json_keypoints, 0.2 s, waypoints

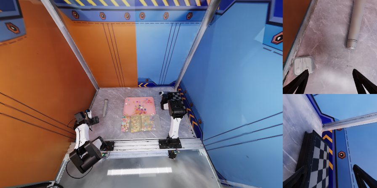R 502 -409 100, 74 -64 -21, 0 -31 95, 91. L 213 426 101, 53 17 -83, 31 -95 1, 85. Camera -130 -42 892, 65 -2 -76, -3 -100 0
{"right": {"points": [413.7, -332.3, 125.3, 502.3, -391.9, 47.2, 502.7, -426.2, 152.8]}, "left": {"points": [149.6, 406.4, 201.4, 229.1, 376.6, 101.7, 196.6, 476.3, 101.1]}}

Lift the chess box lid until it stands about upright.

{"left": {"points": [138.0, 434.9, 195.0, 220.8, 405.4, 98.2, 192.1, 505.3, 99.0]}}
